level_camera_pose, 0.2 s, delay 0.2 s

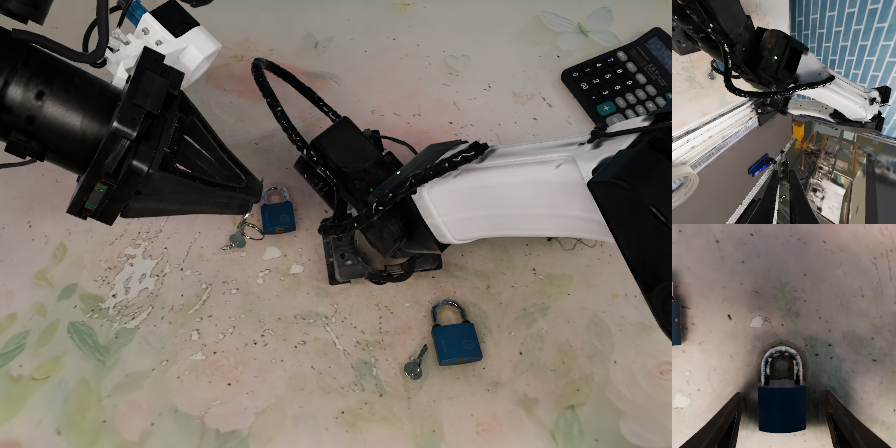R 33 702 430, -6 91 40, 99 0 16, 68. L -68 379 279, 84 52 -12, 52 -85 -4, 9. Camera 716, -1 83 56, 100 1 0
R508675357494591540599500516068 L483595320584552488552415496009

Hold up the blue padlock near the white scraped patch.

R508675357494591540599500516026 L483595320584553488553415496003
